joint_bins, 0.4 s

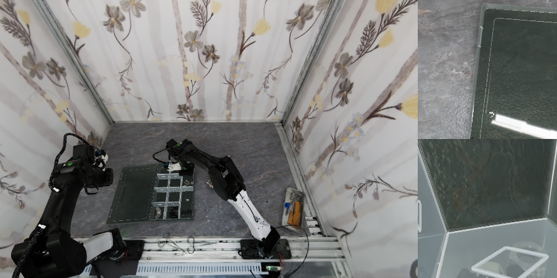R joints 45 140 122 -69 6 -40, 352 32 28, 11 -5 -99, 99 -8 11, 26. L joints 16 67 59 -64 3 5, 238 365 162, 32 5 -95, 16 -99 0, 20. Camera -130 -74 887, 64 0 -77, -1 -100 0

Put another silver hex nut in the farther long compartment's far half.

128 128 127 129 128 128 0 128 128 128 128 128 128 54
